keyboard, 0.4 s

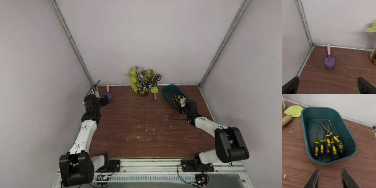R 318 772 542, -1 53 85, 96 -22 15, 39. L -314 634 524, -16 34 93, 99 3 16, 93. Camera 897, -1 76 65, 100 2 0

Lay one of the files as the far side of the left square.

R> a25 f1 w23 k8 q7 l4 x1 L> a4 r13 w4 k1 l1
